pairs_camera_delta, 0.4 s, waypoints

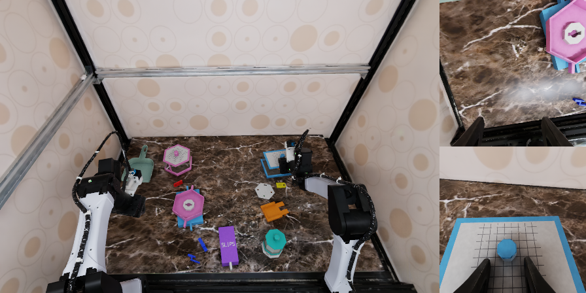R 304 62 1049, -13 -26 96, 99 -11 10, 38. L -299 217 773, 5 47 88, 98 13 -13, 61. Camera 907, -1 -67 -74

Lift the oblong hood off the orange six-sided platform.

R: position x=-2 y=-14 z=+8 rotation rx=+2.0 ry=-0.4 rz=+0.2 grip=-1 | L: grip=-1
